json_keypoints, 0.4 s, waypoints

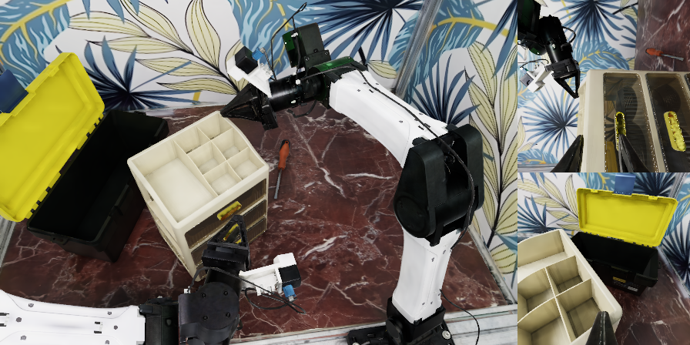R 392 -12 297, 3 95 -32, 100 -3 2, 0. L 174 -10 235, 95 -30 -7, -8 -2 -100, 33. Camera -120 -7 774, 60 -8 -80, -13 -99 0
{"right": {"points": [388.6, -125.4, 336.5, 382.4, -11.7, 297.2, 402.3, -12.2, 297.7]}, "left": {"points": [59.9, 26.6, 243.2, 172.0, -10.2, 208.6, 176.1, -9.1, 261.3]}}

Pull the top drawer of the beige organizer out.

{"right": {"points": [388.0, -125.3, 329.0, 383.2, -13.3, 285.1, 403.2, -14.3, 284.9]}, "left": {"points": [73.1, 33.4, 232.5, 182.3, 0.5, 186.6, 190.2, -3.3, 240.1]}}
